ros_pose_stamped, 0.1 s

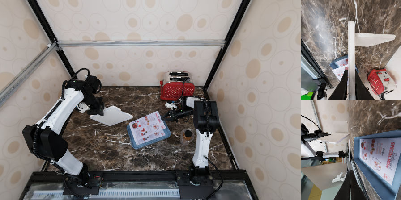R 323 -146 130, -15 96 -25, 7 -25 -97, 0. L 302 220 227, 12 -13 -98, 99 0 12, 14. Camera -147 -51 861, 65 -1 -76, -1 -100 1
right_pose: {position: {x: 0.3234, y: -0.1457, z: 0.1304}, orientation: {x: -0.788, y: -0.075, z: 0.036, w: 0.609}}
right_gripper: {position: 0.0001}
left_pose: {position: {x: 0.3020, y: 0.2199, z: 0.2268}, orientation: {x: 0.706, y: 0.703, z: -0.004, w: 0.090}}
left_gripper: {position: 0.0138}

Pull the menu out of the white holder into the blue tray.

right_pose: {position: {x: 0.3224, y: -0.1458, z: 0.1220}, orientation: {x: -0.791, y: -0.082, z: 0.038, w: 0.605}}
right_gripper: {position: 0.0000}
left_pose: {position: {x: 0.3086, y: 0.2173, z: 0.2283}, orientation: {x: 0.702, y: 0.705, z: -0.023, w: 0.100}}
left_gripper: {position: 0.0000}
